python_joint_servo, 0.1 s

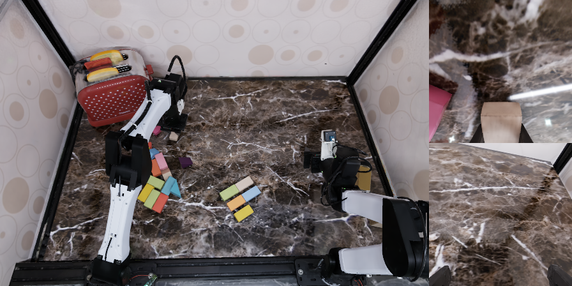R joints -4 88 22 37 3 -11, 376 -343 63, 86 -12 -49, -3 -98 19, 93. L joints -16 147 134 -77 0 -3, 478 172 22, 1 0 -100, -22 -97 0, 28. Camera -13 44 836, 48 -2 -88, -2 -100 1
right.servo_j([-0.063, 1.537, 0.391, 0.638, 0.049, -0.190])
right.gripper.move(0.093)
left.servo_j([-0.272, 2.568, 2.344, -1.338, -0.003, -0.046])
left.gripper.move(0.028)

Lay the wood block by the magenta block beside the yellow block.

left.servo_j([-0.275, 2.555, 2.531, -1.498, 0.001, -0.043])
left.gripper.move(0.017)
